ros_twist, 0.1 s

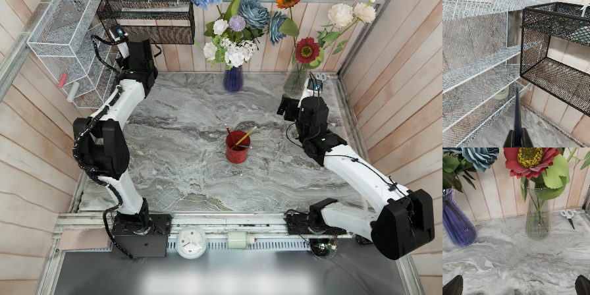R 367 -236 252, 95 -8 -30, -11 -99 -10, 94. L 528 365 312, 75 62 -23, 64 -77 4, 6. Camera -158 26 881, 48 0 -88, 0 -100 0

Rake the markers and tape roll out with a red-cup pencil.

right_twist: {linear: {x: 0.000, y: 0.000, z: 0.000}, angular: {x: 0.00, y: 0.00, z: 0.00}}
right_gripper: {position: 0.094}
left_twist: {linear: {x: 0.113, y: 0.091, z: -0.098}, angular: {x: 0.03, y: 0.11, z: 0.19}}
left_gripper: {position: 0.000}
